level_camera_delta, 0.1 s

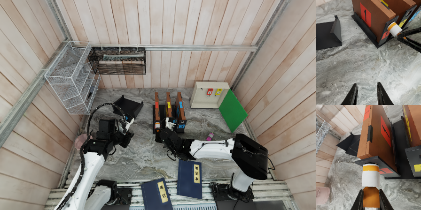R 14 747 408, -43 48 76, 81 57 10, 23. L -136 695 362, 40 70 59, 84 -2 -54, 29. Camera 878, 1 78 62, 100 -1 0

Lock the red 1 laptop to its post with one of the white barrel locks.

R500497501498501527477 L500500500500500500499
